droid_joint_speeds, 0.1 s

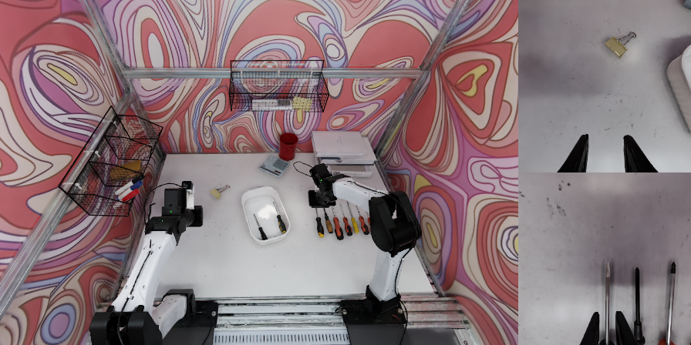R joints 19 112 76 -38 6 18, 402 -188 45, 29 -2 -96, -2 -100 2, 14. L joints 0 61 46 -37 0 1, 296 296 164, 63 -1 -78, -1 -100 1, 31. Camera -129 68 898, 64 -1 -77, -1 -100 0

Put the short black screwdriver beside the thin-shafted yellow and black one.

[0.27, -0.12, 0.26, -0.41, -0.05, -0.04, 0.85, 0.00, 0.00, 0.00, 0.00, 0.00, 0.00, 0.67]
